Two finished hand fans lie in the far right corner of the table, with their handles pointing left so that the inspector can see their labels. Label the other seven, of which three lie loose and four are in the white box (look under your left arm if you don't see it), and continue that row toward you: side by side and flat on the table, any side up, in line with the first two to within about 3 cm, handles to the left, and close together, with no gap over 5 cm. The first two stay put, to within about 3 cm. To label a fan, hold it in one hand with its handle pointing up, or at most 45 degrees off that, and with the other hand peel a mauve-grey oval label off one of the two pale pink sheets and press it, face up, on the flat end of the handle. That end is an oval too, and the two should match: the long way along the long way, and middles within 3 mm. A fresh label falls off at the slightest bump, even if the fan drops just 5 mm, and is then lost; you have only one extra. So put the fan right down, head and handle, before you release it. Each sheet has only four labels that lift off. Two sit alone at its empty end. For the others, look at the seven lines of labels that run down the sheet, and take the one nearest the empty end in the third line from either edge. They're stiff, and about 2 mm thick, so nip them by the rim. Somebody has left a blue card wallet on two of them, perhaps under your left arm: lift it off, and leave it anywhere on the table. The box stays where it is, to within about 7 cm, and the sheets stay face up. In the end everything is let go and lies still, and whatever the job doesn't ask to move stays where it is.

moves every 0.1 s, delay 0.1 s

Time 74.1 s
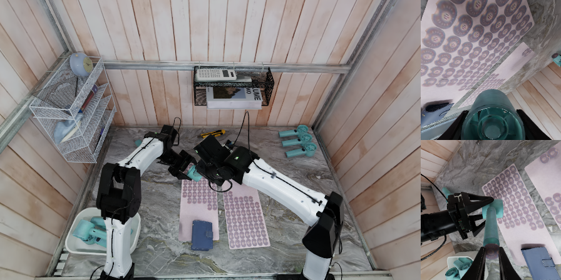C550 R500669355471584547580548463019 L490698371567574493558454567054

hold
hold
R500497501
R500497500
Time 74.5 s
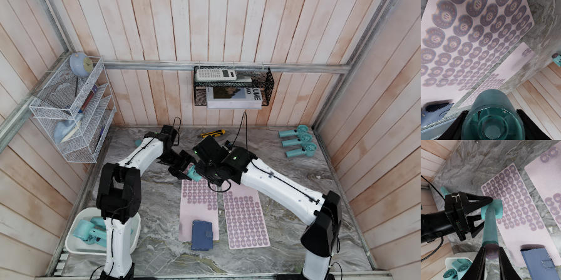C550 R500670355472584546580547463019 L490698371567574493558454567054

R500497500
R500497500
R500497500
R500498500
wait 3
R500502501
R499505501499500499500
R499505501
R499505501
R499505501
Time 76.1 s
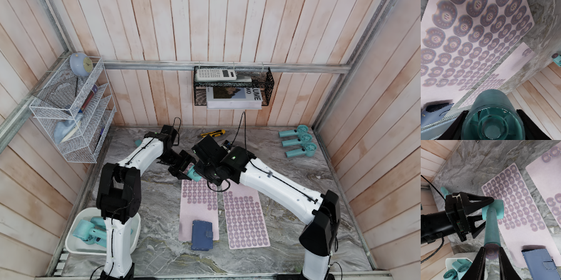C550 R499671356472584546580547463019 L490698371567574493558454567054

hold
R500502499
R500503499
R500503499
R500503499
R500503499
R500503499
R500503499
R500503499
R500503499
R500503499
R500502499
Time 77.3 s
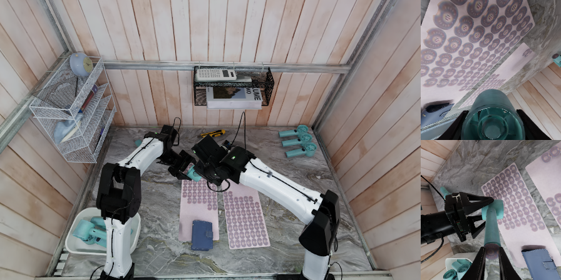C550 R499671356472584546580547463019 L490698371566574493559454567054

hold
L501498500
L501498500
L501498500
L502498500
L502498500
L501498500
L501498500
L501498500
L502498500
L502498500
L501498500
L501498500
L501498500
L501498500
hold
R500500499499500500524 L501498500
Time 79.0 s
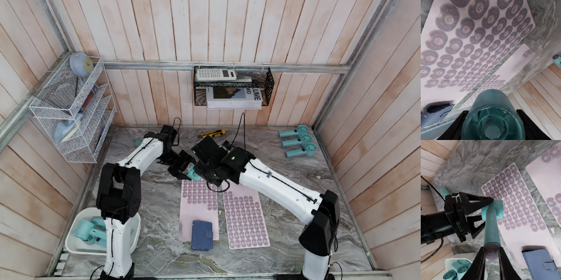C550 R499671356472584546580547463019 L490698371566575493559454567054

R500501499499500500524
R499499500500500500514
R499497502 L499504501
R499496503 L497506501501500504490
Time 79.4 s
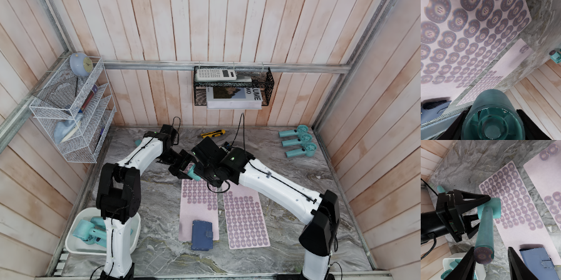C550 R499672355473585545581545463042 L491696371569572492557452567054

R499497503 L497506501501500504490
R499496503 L497506501501500504490
R499496503 L497506501501500504490
R500493501 L497505501501500503490
R501490499502500502500 L498504501
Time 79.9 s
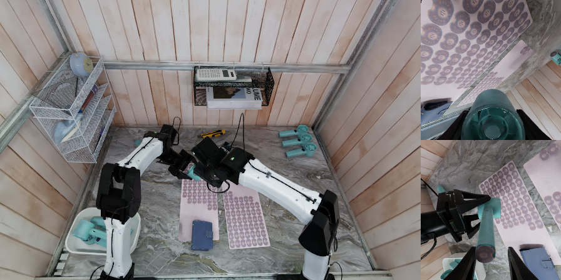C550 R499672355473585545581545463042 L491697371568573493558453567054

R504485495502500503500 L499503501
R506480492503499504500 L500502500
R509475489504499505500
R511470486504499507500
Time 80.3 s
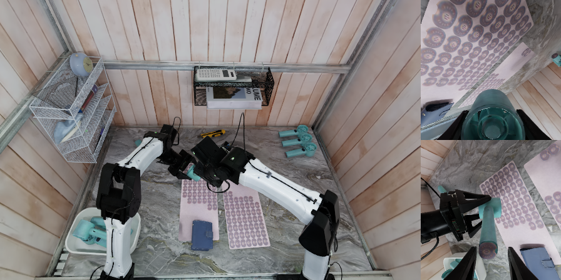C550 R499671354473585545581546463042 L490697371567574493558454567054

R516474492503499512515
R519482498501500516515
R522493504498500519509
R523495512498501522500
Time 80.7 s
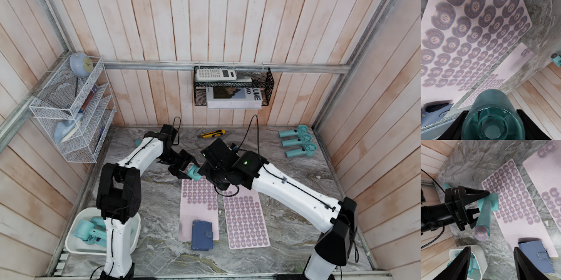C550 R504668351466583545577552463057 L490697371567574493558453566054

R520496513498500525500 L505500501501499498490
R517493512499499527500 L509499503504497495490
R514491511499498528500 L519496507508493491490
R513489511500498528500 L527489511513491487490
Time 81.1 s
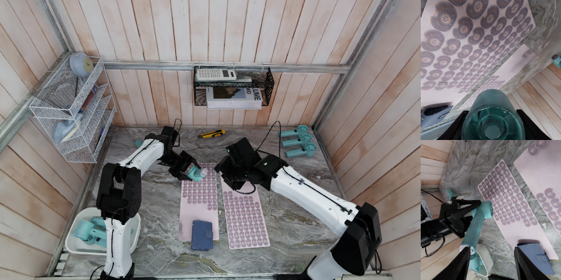C550 R515673355454579541565561455057 L491700371567574494557453567054

R513489511500497528500 L536480519518488482490
R513489510500497528500 L542475526522487479490
R514488510501497528500 L544473531524486477490
R514487509501497528500 L544471534525486477490
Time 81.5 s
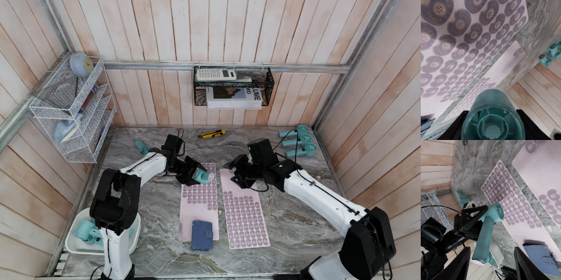C550 R523678359439570538549571449057 L500702370574567509545441568054

R515486509502497528500 L543469536525485477490
R515486509502497528500 L541466538527484477490
R507482504504496521500 L528465534523487482490
R505482503504495519500 L525467533522487483490
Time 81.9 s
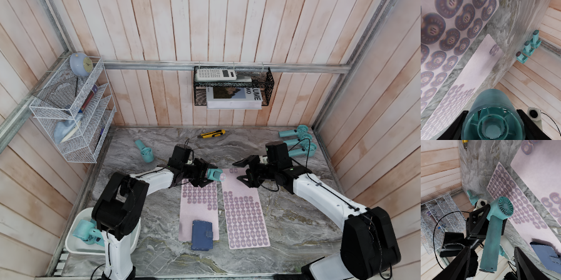C550 R531681363427557537531576443057 L512700373582551527526426562054

R504483503505495517500 L521473531520487484490
R507490502503496516500 L520482528518487485490
R507494501502497512500 L515490521513490489490
R504494501502497510500 L512491519512491490490
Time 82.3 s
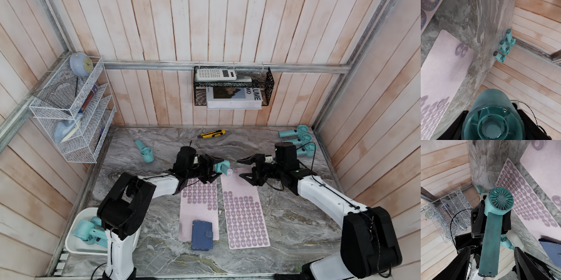C550 R533679365419546537520580444057 L519695378584535540511415552054

R502494500502497509500 L509487519512491491490
R504496500502497509500 L510487518513492491490
R505498500501498508500 L510490515512493492490
R504498499501498507500 L508492514510493493490
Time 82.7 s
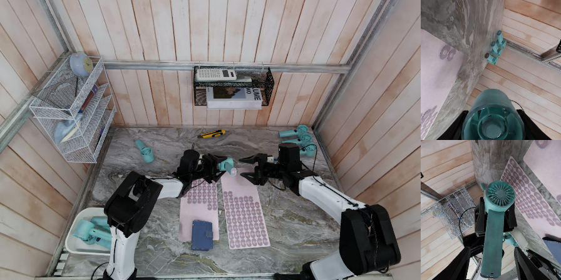C550 R535679366416540537514581443057 L523693381584527547502411546054

R504497499502498507500 L507492514510493493490
R505496499502498507500 L506491514510493493490
R505497500502498507500 L506491513510494493490
R503497499502498505500 L504491512509495494490
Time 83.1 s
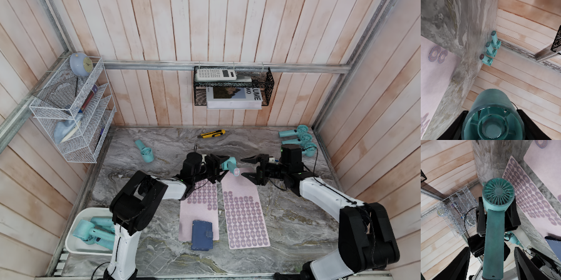C550 R536679367415537537511581442057 L525693381583523550498410543054

R501496498502497504500 L502490511508495495490
R500496497503497503500 L500490511507496496490
R501496497503498503500 L500491510507496496490
R501496497503498502500 L500492509506497496490
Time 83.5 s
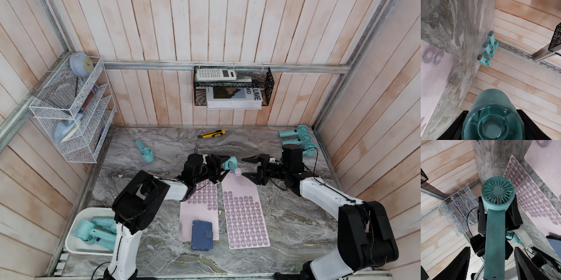C550 R536679367414535536509581442057 L526693382583521552497409542054

R501497497502499502500 L500491509506497496490
R500496498 L500492508506498497490
R500497499 L500492507505498497490
R500497499 L501490505504499498490
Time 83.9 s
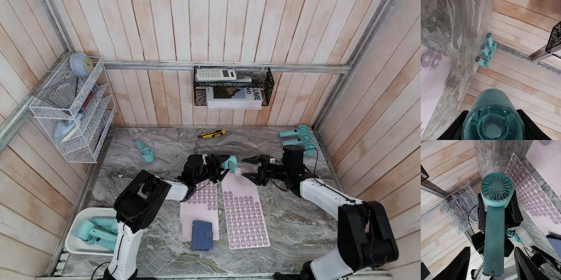C550 R536679366413533536508582443057 L526693383582519554494408540054

R501497499 L501491504503499498490
R501498499 L501493503
R501498500 L500495502
R500497500
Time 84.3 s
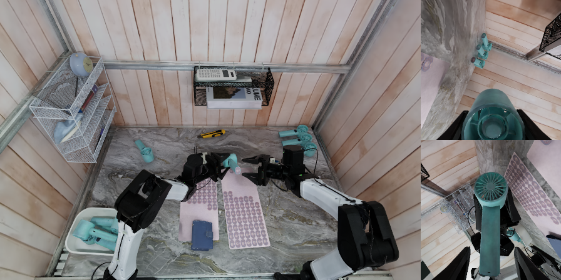C550 R536679366413533536508582444057 L526691384582515556492407537054

R500497500
R500498499
hold
hold
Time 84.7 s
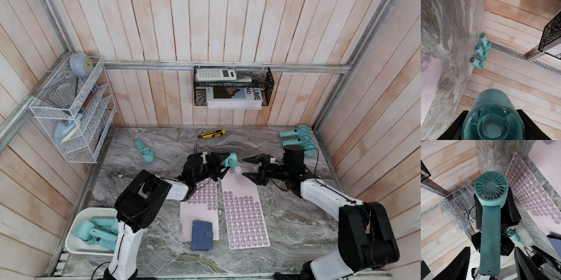C550 R537678366413533536508583444057 L526691384582515556492407536054

hold
hold
hold
hold
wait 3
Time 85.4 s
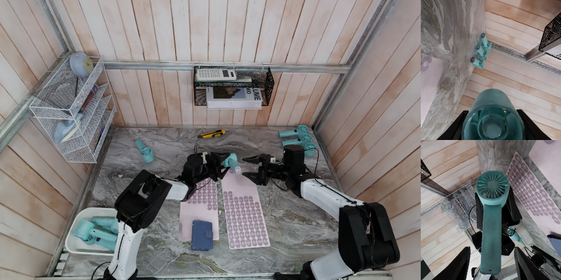C550 R537678366413533536508583444057 L526691384582515556492407537054

hold
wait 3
R493503503499498499500
R485504506498497498500
R487504507498497498500
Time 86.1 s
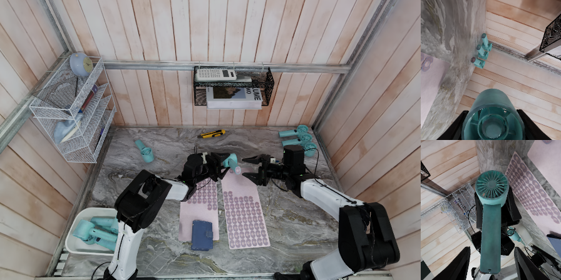C550 R536679366413533535508582443057 L526691384582516556492407537054

R484504509499497498500
R486506509499498498500
R486506509
R487505509500498499500
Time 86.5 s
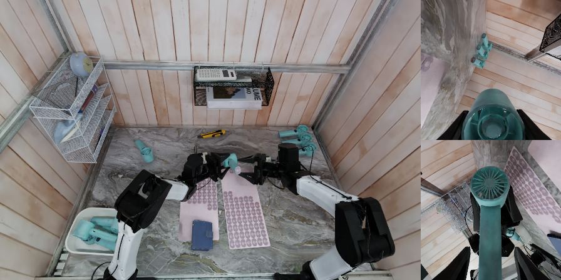C550 R532680367412535532511581442057 L526691384582516556492407537054

R488504509
R490502510500498499500
R489502510
R489502510
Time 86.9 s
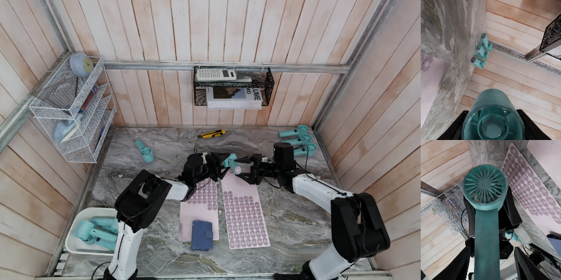C550 R530681368412536530513580441057 L526691384582516556492407537054

R489504509
R491504508
R493501509
R495498509
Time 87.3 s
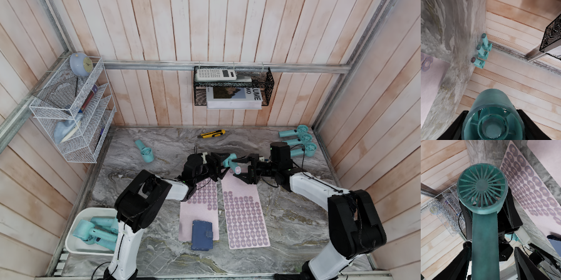C550 R528683368412537528514579440057 L526691384582516556492407537054

R496497509
R496498508502499500460
R496498508502499500460
R496499506502499500461
